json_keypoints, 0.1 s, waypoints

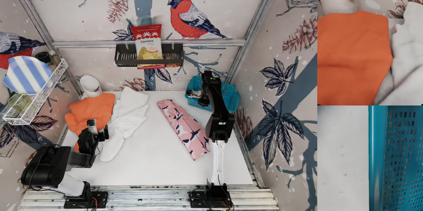R 534 -349 126, 29 -14 -95, 87 -37 32, 48. L 367 313 86, 95 7 -30, 7 -100 -2, 90. Camera -120 -56 879, 64 0 -77, 0 -100 -1
{"right": {"points": [499.2, -332.9, 239.8, 503.7, -336.6, 115.2, 563.4, -362.0, 136.8]}, "left": {"points": [252.7, 304.5, 121.6, 370.7, 258.2, 85.1, 363.3, 367.5, 87.1]}}

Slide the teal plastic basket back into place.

{"right": {"points": [511.8, -338.6, 207.5, 520.5, -343.6, 84.0, 574.0, -366.7, 104.1]}, "left": {"points": [252.7, 304.4, 121.6, 370.8, 258.2, 85.2, 363.4, 367.5, 87.3]}}
